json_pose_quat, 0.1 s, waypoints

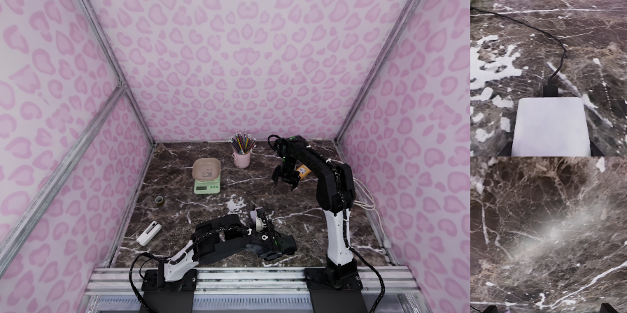R 365 -173 88, -19 -1 -98, -48 -87 10, 72. L 229 -42 19, 87 14 -47, 16 -99 0, 50. Camera -119 50 885, 64 1 -77, -1 -100 -1
{"right": {"position": [0.365, -0.173, 0.088], "rotation": [0.028, 0.963, -0.253, -0.089], "gripper": 0.072}, "left": {"position": [0.229, -0.042, 0.019], "rotation": [0.041, -0.855, -0.072, -0.511], "gripper": 0.050}}

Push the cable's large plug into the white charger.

{"right": {"position": [0.420, -0.203, 0.093], "rotation": [0.028, 0.953, -0.302, -0.005]}, "left": {"position": [0.228, -0.042, 0.019], "rotation": [0.044, -0.858, -0.068, -0.507], "gripper": 0.039}}
